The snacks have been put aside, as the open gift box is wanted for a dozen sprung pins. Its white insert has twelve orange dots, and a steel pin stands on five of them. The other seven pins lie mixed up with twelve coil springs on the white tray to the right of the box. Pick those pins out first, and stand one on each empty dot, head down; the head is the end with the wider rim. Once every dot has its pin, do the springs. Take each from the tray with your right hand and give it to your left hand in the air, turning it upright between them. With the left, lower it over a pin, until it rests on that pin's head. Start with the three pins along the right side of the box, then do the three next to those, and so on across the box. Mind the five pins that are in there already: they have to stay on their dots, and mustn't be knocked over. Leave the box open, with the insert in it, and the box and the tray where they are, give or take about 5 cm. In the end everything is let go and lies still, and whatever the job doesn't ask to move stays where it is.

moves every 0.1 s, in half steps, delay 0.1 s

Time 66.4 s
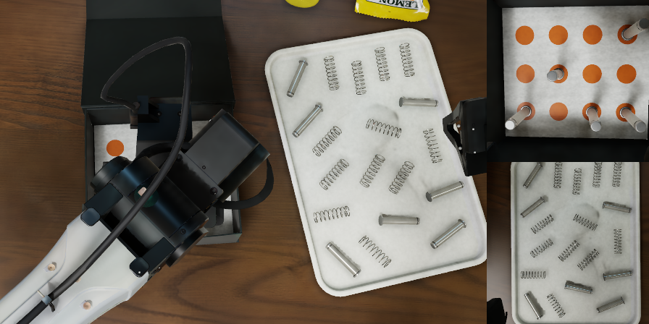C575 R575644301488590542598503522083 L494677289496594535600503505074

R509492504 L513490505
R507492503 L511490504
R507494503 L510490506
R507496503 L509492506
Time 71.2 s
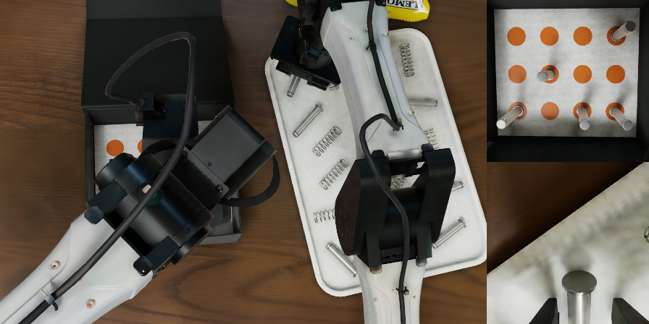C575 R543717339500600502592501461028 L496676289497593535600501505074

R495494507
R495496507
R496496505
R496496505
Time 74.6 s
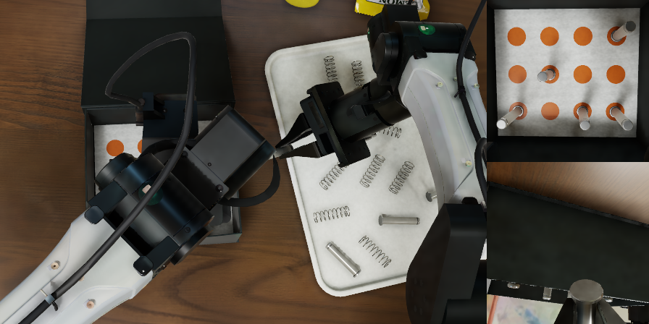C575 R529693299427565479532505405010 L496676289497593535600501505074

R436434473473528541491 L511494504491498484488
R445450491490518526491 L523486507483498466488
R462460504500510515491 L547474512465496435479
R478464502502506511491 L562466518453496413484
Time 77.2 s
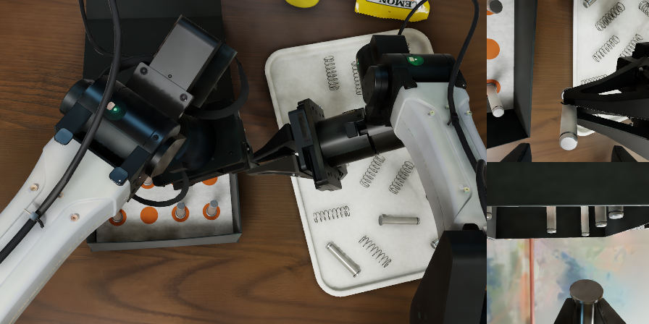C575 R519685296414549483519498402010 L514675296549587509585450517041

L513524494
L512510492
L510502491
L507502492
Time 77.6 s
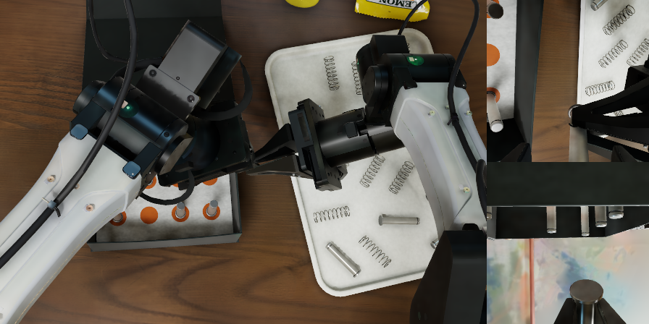C575 R519685296414549483519498402010 L515678297548587508585451519041

L507502492
L507502492
L507500494
hold
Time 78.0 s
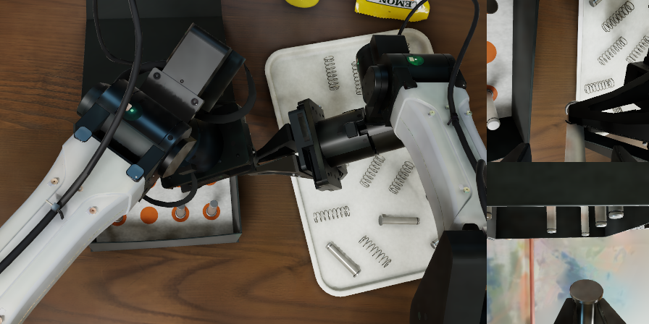C575 R519685296414549483519498402010 L516678295549587507585451518041

hold
hold
hold
L500500500500500500460
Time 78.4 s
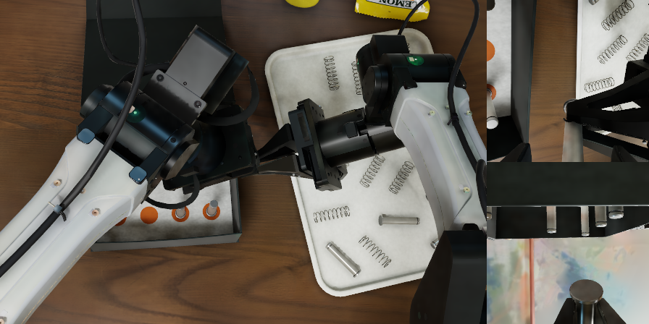C575 R519685296414549483519498402010 L516678295548587508586451518041

L500500500500500500460
L500500500500500500485
L498500499500500500491
L498500499500500500491
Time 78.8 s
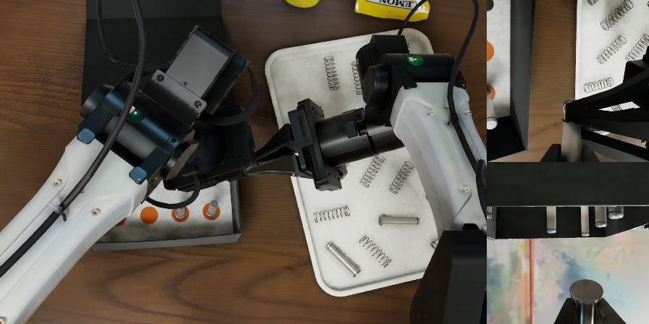C575 R519685296414549483519498402010 L516678295548587508585451517010

L498500499499500502491
R502498501500500500521
R502498501500500500521
R526486506503500499515
R548476510503498497500
R574498542527486470500 L480500501498502510491
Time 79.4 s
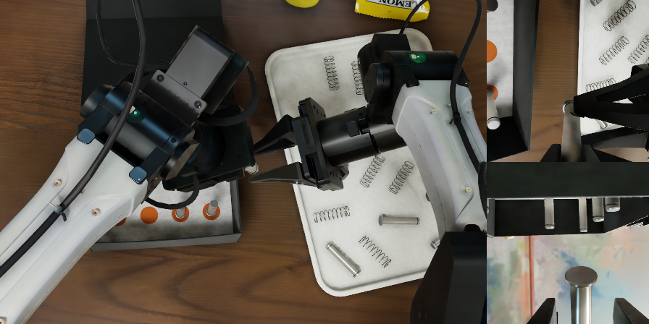C575 R521681296414548482518496402030 L516678295547588508586452518010

R587534568549472442500 L458500503498504521491
R586576577554456416500 L420496514500510539491
R585604574549450401500 L389486525503516553491
R587618575542442392500 L367486538506518560491
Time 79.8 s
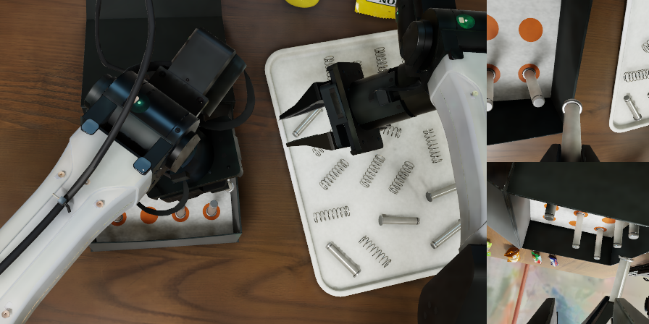C575 R533681309436577493535520408030 L505680291528596496595473518010

R586616572536436385500 L358492543508522563491
R583616567526440394500 L376504537510518545491
R583614556516446403500 L394514534511514526491
R567604533505464431500 L424520520508508514491
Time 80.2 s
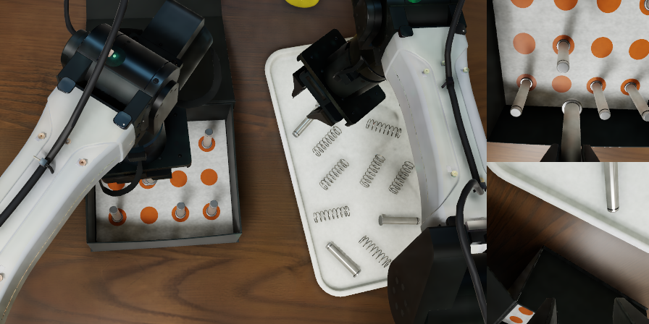C575 R541694321481598500568513428030 L486682295502600495599499511010

R551590513498478456500 L448512507507506505491
R536566497493488474500 L474492505511506500491
R525556486488492482500 L483478504510504497491
R518550486488494487500 L487472506510502497491
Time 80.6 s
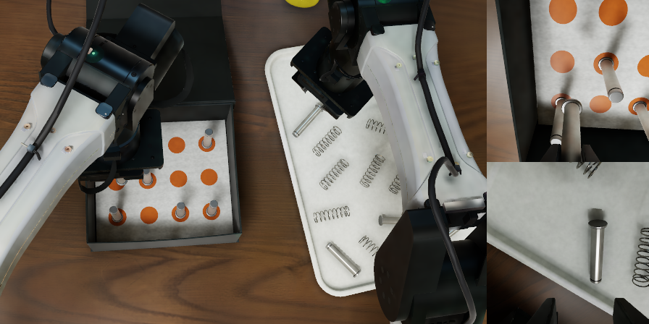C575 R545699324495600503574506433030 L481687295498600494600502508010

R514550486487496489500 L489474506510500497491
R512550485487496489500 L489474506510500497491
R512548485487496489500 L489474506510500497491
R509542488490496492500 L491478507508500497491
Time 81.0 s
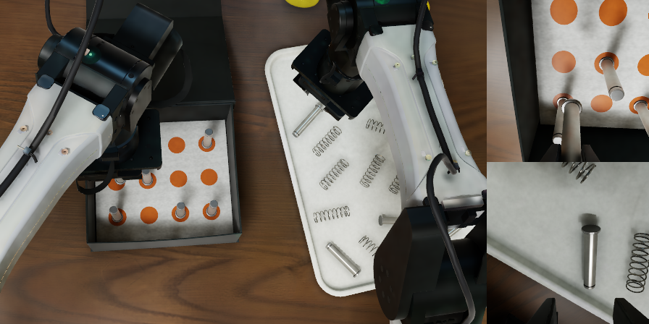C575 R546702323498600501575502434030 L480685295499600496600502508010

R505524493493498495500 L494490504
R501508498
hold
hold
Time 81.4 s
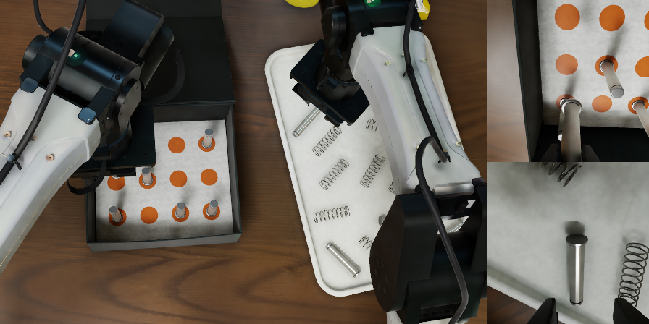C575 R547706323500600498576498434030 L479684296500600498600501508010

R497496501
R499496502
R499496502
R499496502
R499496504
R499496504
R499496504
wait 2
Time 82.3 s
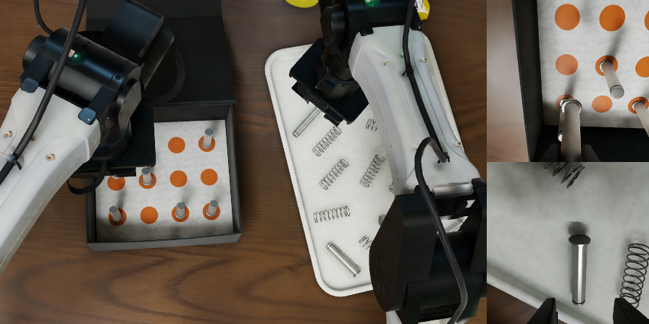C575 R547705323500600499576499435030 L479684296500600498600501508010

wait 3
R498522499 L495518502
R497544501 L490536505
R497560497 L489552502
R499570487494502500500 L489558500
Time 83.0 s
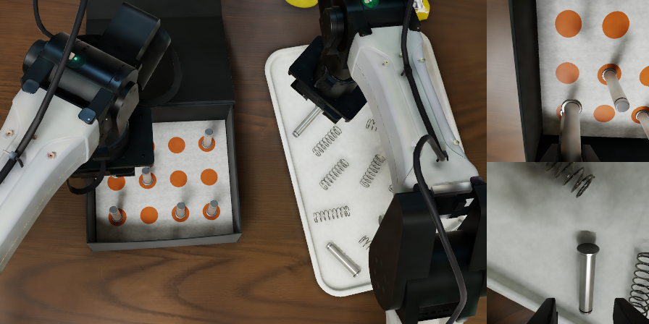C575 R547709325500600501576501435030 L478689297500600498600500508010

R500558485494502500500 L494556498
R500542485 L496552494
R501526487 L498542495
R500518489 L500534496
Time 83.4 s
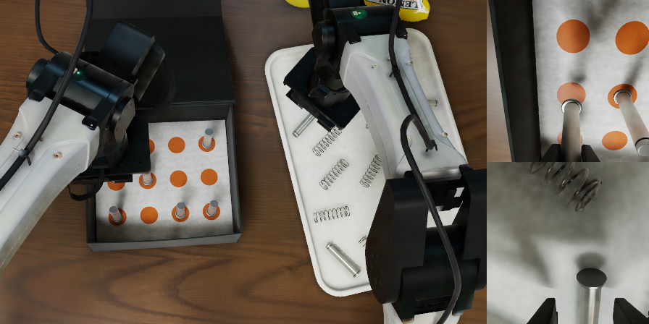C575 R547715324500600499576500435030 L477698297500600499600500508010

R500514489 L499522497
R500514489 L499516497
R500514489 L501512498
R500514489 L501510498
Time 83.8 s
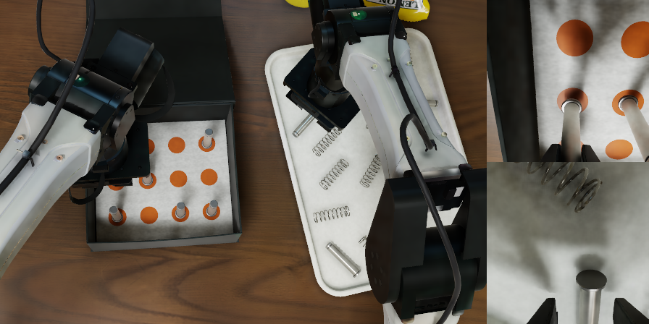C575 R547715324500600499576500435030 L477699297500600499600500508010

R499510491 L501510498
R500506496 L501510498
L501510498
L501510498
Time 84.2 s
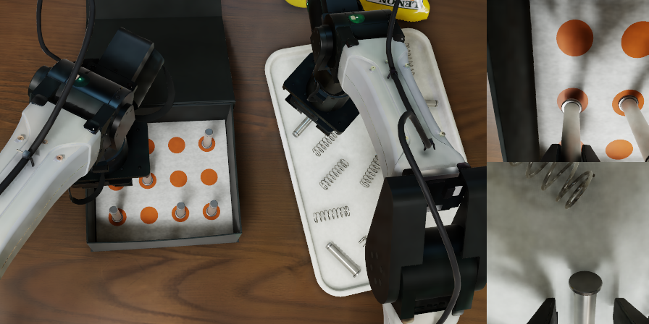C575 R547717323500600498575499434030 L477699297500600499600500508010

L501510498
L501508498
L500504500
hold
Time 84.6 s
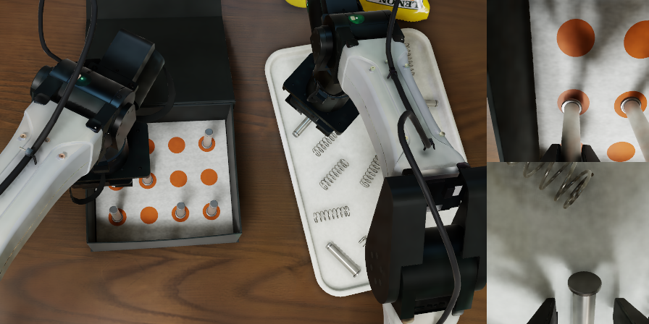C575 R547717323500600498575499434030 L477701296500600498600501508010

hold
hold
hold
R500500500500500500471 L502500501
R500500500500500500471 L504502501
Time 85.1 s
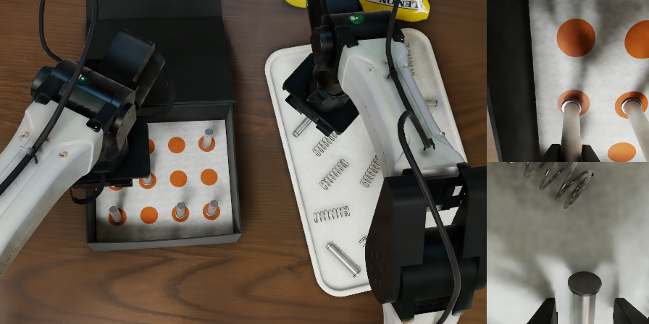C575 R547717323500600498575499434010 L477701296500600498600501508010

R500500500500500500491 L504504501
R500500500500500500492 L504506501
R500500500500500500492 L504502501
hold
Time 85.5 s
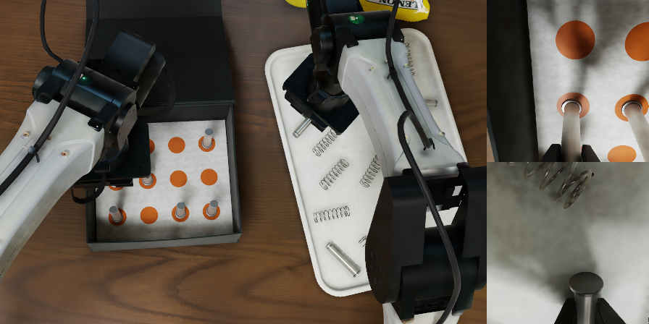C575 R547717323500600498575499434010 L477701297500600498600501508010

R499490502502500501492 L503502499500500500514
R498482506504500500492 L503502499500500500514
R499460504 L503500499500500500511
R499438502502500501492
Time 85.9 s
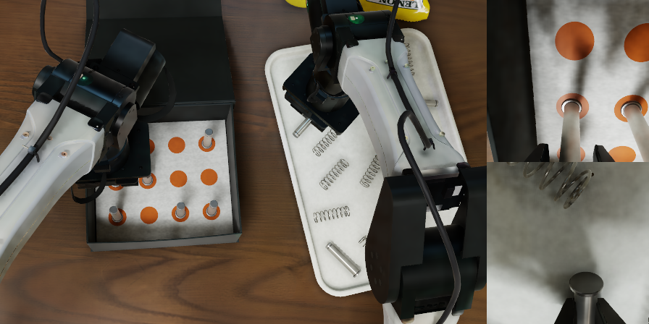C575 R547717323500600498575498434010 L477701297500600498600501508022

R484406487498514523492 L503480499
R466380482498528544492 L503462499
R447376464492544570492 L503432503
R441370460489558584492 L508410512506498496500
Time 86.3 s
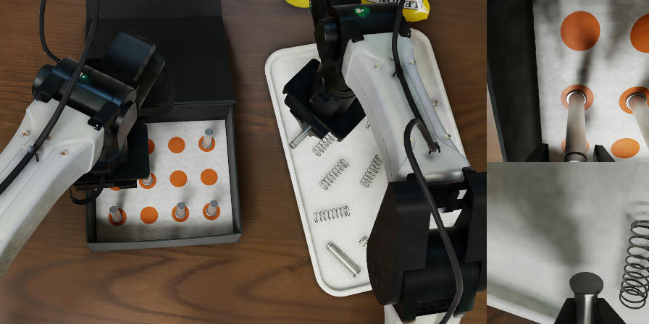C575 R543709315486598486569500427010 L477698295498600495600502508022

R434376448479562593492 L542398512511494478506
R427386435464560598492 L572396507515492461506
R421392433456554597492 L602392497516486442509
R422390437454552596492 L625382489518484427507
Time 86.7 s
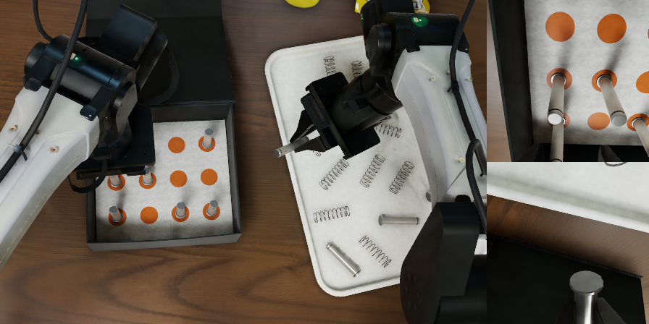C575 R536699305447582480544507410005 L481689297506600497599494510029

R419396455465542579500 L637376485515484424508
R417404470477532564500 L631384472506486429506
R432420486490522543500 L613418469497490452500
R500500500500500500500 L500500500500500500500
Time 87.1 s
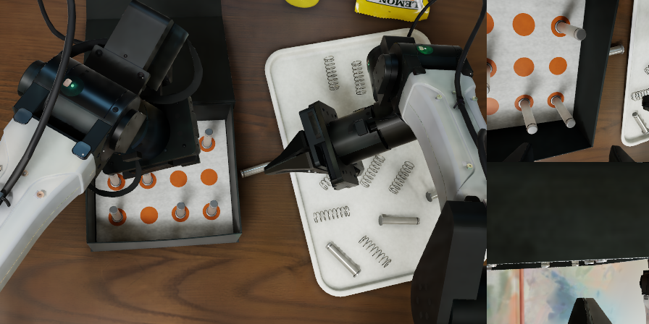C575 R524691295417551478522495403000 L503675297542591508589457515039

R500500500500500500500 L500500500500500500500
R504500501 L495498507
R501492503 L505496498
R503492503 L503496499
